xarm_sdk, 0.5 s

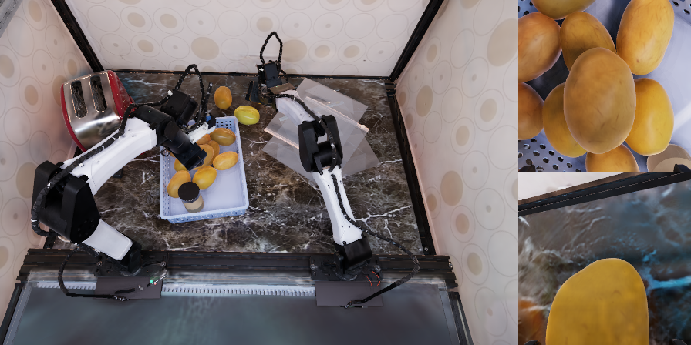R 620 -47 37, 64 27 -72, 0 -94 -35, 73. L 296 150 146, 25 -13 -96, -72 -69 -9, 81. Camera -180 -44 940, 46 -1 -89, 1 -100 2
right.set_servo_cartesian([619.9, -46.8, 37.3, -154.3, -36.5, -16.3])
right.set_gripper_position(646)
left.set_servo_cartesian([295.7, 149.7, 146.3, -174.4, -15.3, -47.8])
left.set_gripper_position(724)

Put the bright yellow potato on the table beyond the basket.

right.set_servo_cartesian([585.7, -62.4, 89.0, -154.7, -36.9, -15.4])
right.set_gripper_position(658)
left.set_servo_cartesian([317.1, 139.3, 87.5, -174.5, -15.1, -46.8])
left.set_gripper_position(732)
